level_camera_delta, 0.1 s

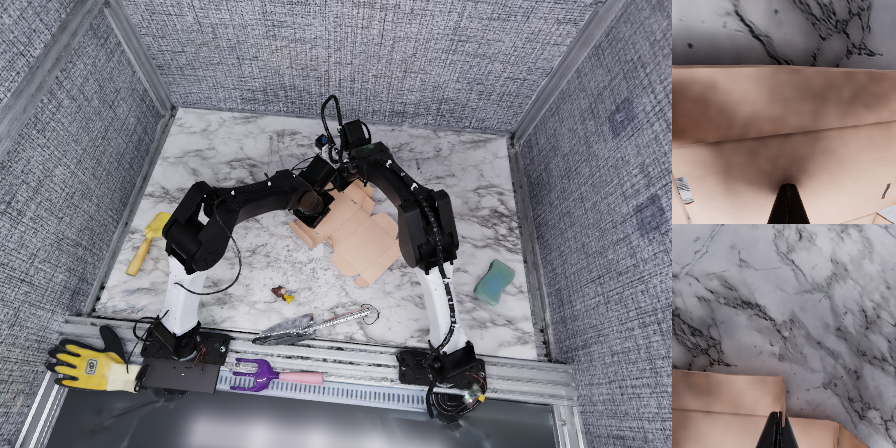R 11 860 597, -36 86 35, 68 -1 73, 1. L -23 896 497, 27 93 24, 63 -36 69, 0. Camera 915, 1 89 46, 100 -2 0

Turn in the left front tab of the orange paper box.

R513519483496498500499 L486523486493500507500
